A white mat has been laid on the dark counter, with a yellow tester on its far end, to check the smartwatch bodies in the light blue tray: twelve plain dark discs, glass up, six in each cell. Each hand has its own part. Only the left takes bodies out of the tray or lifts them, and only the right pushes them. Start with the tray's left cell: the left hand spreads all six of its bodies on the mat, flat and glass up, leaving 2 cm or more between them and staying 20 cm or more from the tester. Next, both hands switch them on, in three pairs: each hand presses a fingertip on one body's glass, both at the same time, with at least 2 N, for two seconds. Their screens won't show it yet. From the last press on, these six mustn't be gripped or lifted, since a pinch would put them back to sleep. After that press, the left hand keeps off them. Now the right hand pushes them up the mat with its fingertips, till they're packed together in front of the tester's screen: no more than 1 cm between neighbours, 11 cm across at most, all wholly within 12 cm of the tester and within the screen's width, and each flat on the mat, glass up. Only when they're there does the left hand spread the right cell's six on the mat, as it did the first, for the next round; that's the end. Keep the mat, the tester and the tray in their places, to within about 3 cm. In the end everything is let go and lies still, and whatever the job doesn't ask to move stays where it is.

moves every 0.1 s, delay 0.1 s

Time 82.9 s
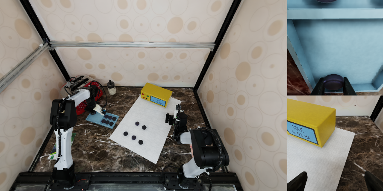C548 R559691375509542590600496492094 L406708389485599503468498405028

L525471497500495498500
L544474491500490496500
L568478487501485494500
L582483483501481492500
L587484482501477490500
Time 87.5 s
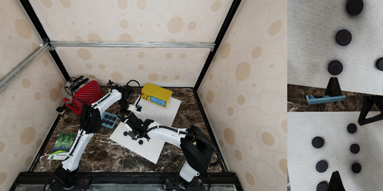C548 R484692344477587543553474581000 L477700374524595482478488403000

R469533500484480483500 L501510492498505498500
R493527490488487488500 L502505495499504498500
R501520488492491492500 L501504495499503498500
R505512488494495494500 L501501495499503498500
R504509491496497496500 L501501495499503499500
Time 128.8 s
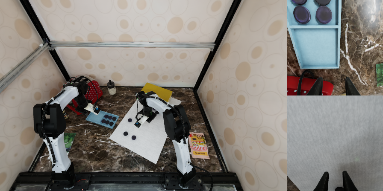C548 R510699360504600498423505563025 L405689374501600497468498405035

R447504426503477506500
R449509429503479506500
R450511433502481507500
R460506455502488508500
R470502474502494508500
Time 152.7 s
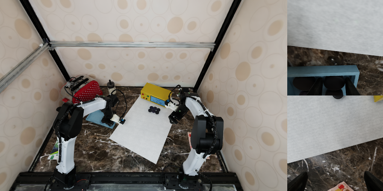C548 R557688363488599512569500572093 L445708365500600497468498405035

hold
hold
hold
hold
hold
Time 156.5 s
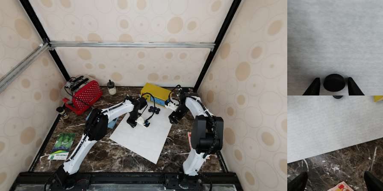C548 R557688363488599512569500572093 L487709364499600498456497410043

L502499500
L502499500
L502499500
L502499500
hold
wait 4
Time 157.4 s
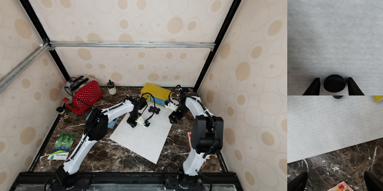C548 R557688363488599512569500572093 L487709364500600497456497410043

L500487501
L500475501
L496462501
L491457498
L471469498497498503493
L454482501496497504493
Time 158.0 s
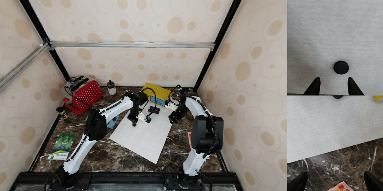C548 R557688363488599512569500572093 L489698366504600501456502410042

L430492508496495504495
L418485518499494501500
L420482524504495498500
L426483526506497497500
L446495520506500497500
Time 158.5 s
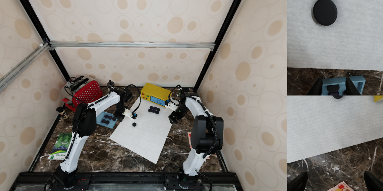C548 R557688363488599512569500572093 L461700371498600493468492406036

L462506514505502498500
L481513507504504499500
L494513503504504499500
L500507503505504499500
L500504502504503499500
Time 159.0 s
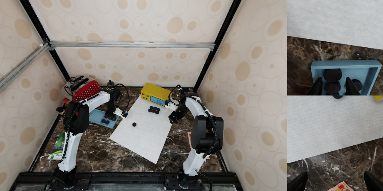C548 R557688363488599512569500572093 L448706375500600494471494405036

L500500500503503500500
L499497499503503500500
L498496498502503500500
L498495497501503500500
L498493497501503500500
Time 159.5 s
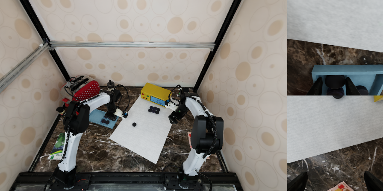C548 R557688363488599512569500572093 L448708376501600496470497405036

L498493497
L498493497
L499492498
L500491501
L500493501
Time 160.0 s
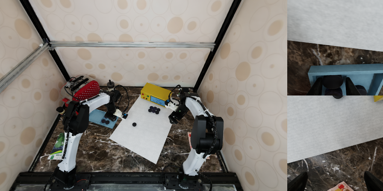C548 R557688363488599512569500572093 L448708375501600496468496405036

L499498500
hold
L499502499
L499502499
L499502499
L499502499
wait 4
L498504500
L497507501
L498509501
L499510503
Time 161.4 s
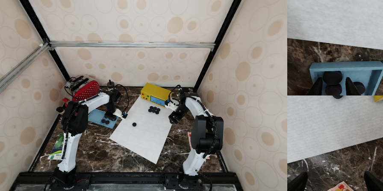C548 R557688363488599512569500572093 L448706375501600497468497405036

L500510503
L500509504
L500509503
L500508503
L500507502
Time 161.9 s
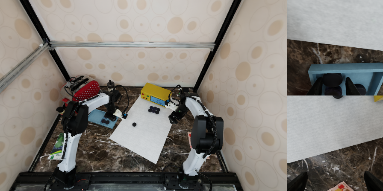C548 R557688363488599512569500572093 L448707375501600497467498405036

L500507502
L500507502
L500507502
L500507501
L500506500
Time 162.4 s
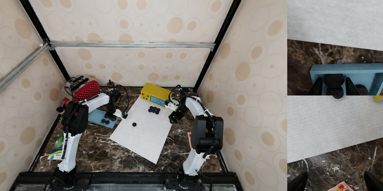C548 R557688363488599512569500572093 L448707376501600498467499405036

L500505499
L500503499
hold
hold
L500500500500500500485
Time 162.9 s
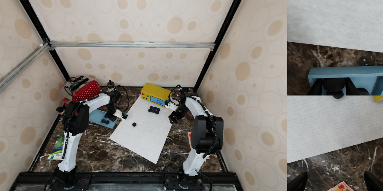C548 R557688363488599512569500572093 L448709376501600497467498406036

L500500500500500500485
L500500500500500500492
L500500500500500500494
L500500500500500500494
L500500500500500501494
L500490501500500500504
L500480502
L502472500
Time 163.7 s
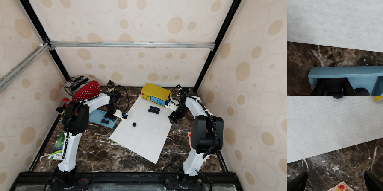C548 R557688363488599512569500572093 L448709376501600497467498406028

L506467498
L519470485500502500500
L530472473500503500500
L547475461501504500500
L557475453502504499500
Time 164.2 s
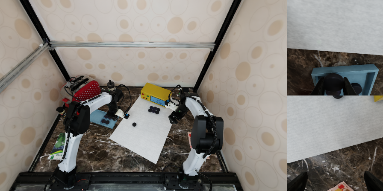C548 R557688363488599512569500572093 L454705372499600495463495407028

L557479451503503498500
L556484452503501498500
L545493463503499498500
L538500473504498497500
L522506487504496496500
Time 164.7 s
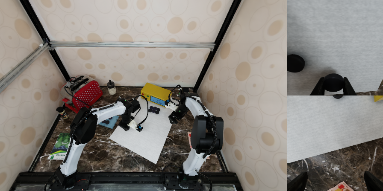C548 R557688363488599512569500572093 L476704352497600495452494412028

L511511497503495497500
L504508504503495497500
L505505506503496497500
L503503505502496497516
L502501504501497498516
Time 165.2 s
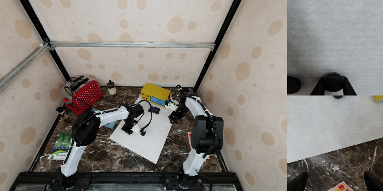C548 R557688363488599512569500572093 L480708349499600497453497412030

L501500503501497499511
L500500502500497499500
L500500502500497499500
L500500502500497499500
hold
hold
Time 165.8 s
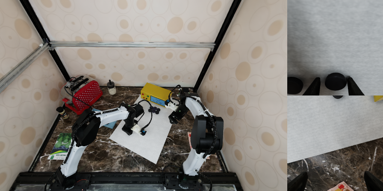C548 R557688363488599512569500572093 L481709349500600498454498411043

hold
hold
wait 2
L500488499
L500477499
L498465500
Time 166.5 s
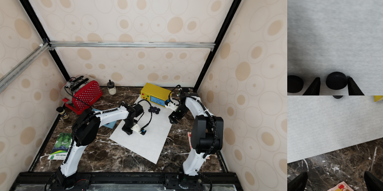C548 R557688363488599512569500572093 L481709350500600498456498410043

L497454503
L478460510501498498493
L458468516501497499493
L433475525501496499495
L419480531502496499500
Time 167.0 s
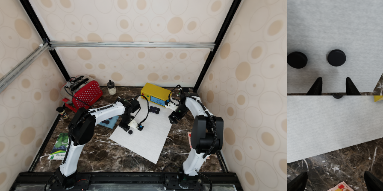C548 R557688363488599512569500572093 L475702352499600496459496409037

L416485532502498499500
L420487533504500498500
L443493527505503498500
L461498520505505498500
L483503512505506498500
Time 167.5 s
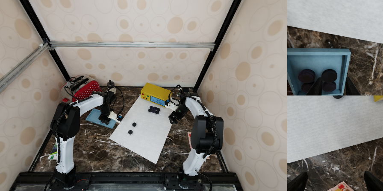C548 R557688363488599512569500572093 L439702366499600493474493404036

L497507507505507499500
L502507505504506499500
L504505505504505499500
L504501504504504499500
L503499502502504500500
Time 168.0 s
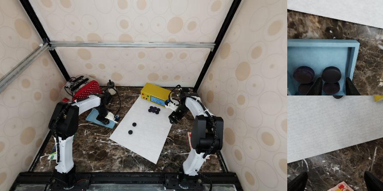C548 R557688363488599512569500572093 L436706368501600496471496404036

L503497501502504500500
L503496502502504500500
L503496502502504500500
L502496501501503500500
L502496501
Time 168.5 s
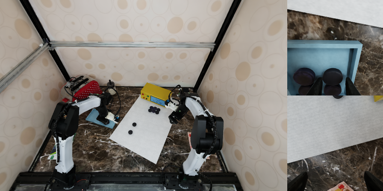C548 R557688363488599512569500572093 L436707368501600497470497405036

L501496501
L501496501
L501496501
L501496501
L500496501
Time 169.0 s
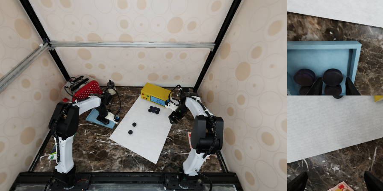C548 R557688363488599512569500572093 L436707368501600497468497405036

L500496501
L500496501
L500497501
L500497501
L500498501
L500498501
L500498501
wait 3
L500501501
L500504502
L500507502
L500509502
L500510502
L500510501
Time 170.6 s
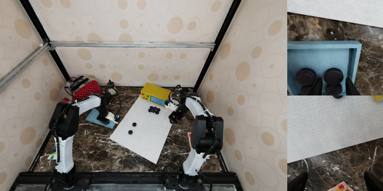C548 R557688363488599512569500572093 L436706368501600497468497405036

L499510500
L499510499
L499510498
L499510498
L499510497
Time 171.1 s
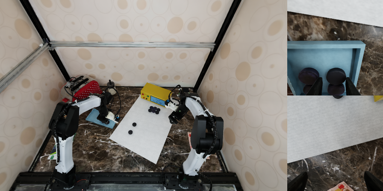C548 R557688363488599512569500572093 L436707369501600499468499405036

L498509497
L499507498
L499506498
L499505498
L499505498
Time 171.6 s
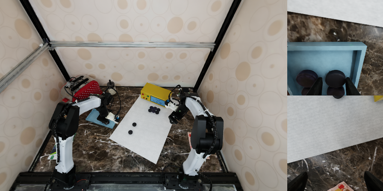C548 R557688363488599512569500572093 L436708369501600499468499405036

L499503498
hold
hold
hold
L500500500500500500485
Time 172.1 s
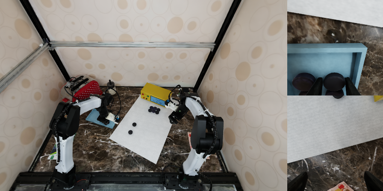C548 R557688363488599512569500572093 L436709369501600498468498405036

L500500500500500500485
L500500500500500500492
L500500500500500500494
L500500500500500500494
L500500500500500500494
L500490501500500500504
L500480502
L503471500
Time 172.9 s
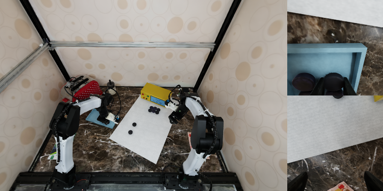C548 R557688363488599512569500572093 L436709368501600498468498405028

L507464499
L522465484502502500500
L537466470502504499500
L555469454503505499500
L563476444502505499500
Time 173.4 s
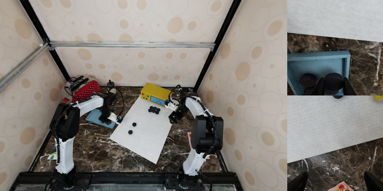C548 R557688363488599512569500572093 L444702363499600496464496407028

L564487440501503499500
L563494442501501498500
L551502454502498498500
L543507466503497496500
L527511484504495496500
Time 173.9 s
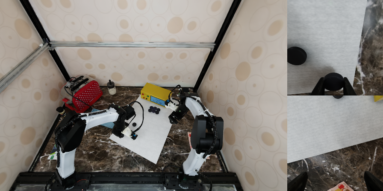C548 R557688363488599512569500572093 L467702340496600494452493412028

L515515497503494496500
L508514504503495496500
L507512505502496497500
L506507504502497497516
L505502504502498497516
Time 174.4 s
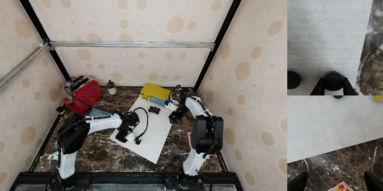C548 R557688363488599512569500572093 L472708334498600496454496411028

L504500503501498498511
L504499502
L504498503
L504498502
L504498502
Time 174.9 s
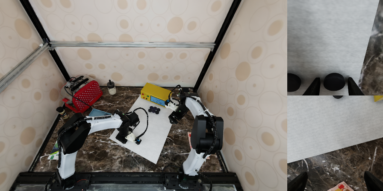C548 R557688363488599512569500572093 L473709335499600497455497411043

L503498502
L503498502
L503498502
L503498502
L503498502
L502499501
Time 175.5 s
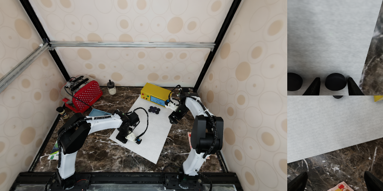C548 R557688363488599512569500572093 L473709335499600498456498410043

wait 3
L500490499
L500479500
L498470501
L495466502
L481473514499499500493
